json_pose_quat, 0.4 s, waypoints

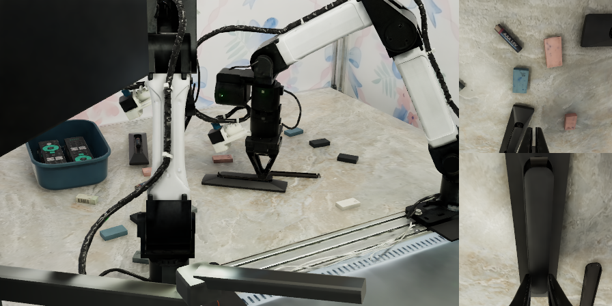R 261 -22 36, 0 0 -100, 77 -63 0, 16. L 372 120 109, 7 -4 -100, 93 -36 8, 0. Camera -829 658 639, 80 -44 -40, -48 -88 1
{"right": {"position": [0.261, -0.022, 0.036], "rotation": [0.001, 0.904, 0.427, 0.002], "gripper": 0.016}, "left": {"position": [0.372, 0.120, 0.109], "rotation": [0.037, 0.825, 0.564, 0.019], "gripper": 0.000}}

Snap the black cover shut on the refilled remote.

{"right": {"position": [0.262, -0.022, 0.039], "rotation": [-0.002, 0.904, 0.427, 0.007], "gripper": 0.032}, "left": {"rotation": [0.037, 0.825, 0.564, 0.020]}}
